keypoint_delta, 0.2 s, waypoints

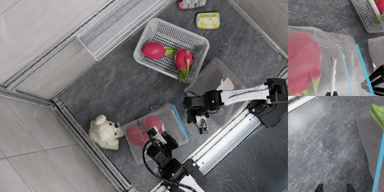R 246 1265 49, -22 84 -49, -96 -27 -4, 28. L 100 1173 -12, 5 72 69, 76 -47 44, 2. Camera 1351, 0 99 14, 100 0 0

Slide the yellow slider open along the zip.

R514480496502506514505502499 L472474492519482512528482518
